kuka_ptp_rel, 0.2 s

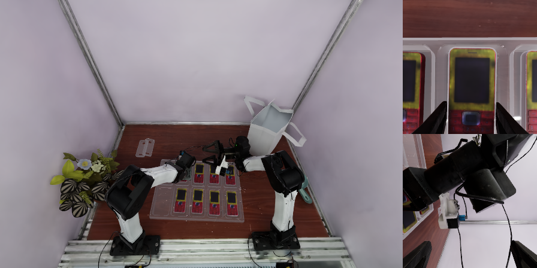R joints 21 115 56 58 -74 -90, 347 -2 181, -7 100 -2, 2 2 100, 94. L joints -35 102 54 -17 -14 -28, 335 115 26, 47 -4 -88, -8 -100 0, 55. Camera -127 56 903, 65 -5 -76, -4 -100 3

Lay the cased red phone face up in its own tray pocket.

R: GRIP(93.6)
L: PTP_REL {A1 0.00, A2 0.54, A3 -0.05, A4 0.07, A5 0.02, A6 -0.03}
L: GRIP(67.6)
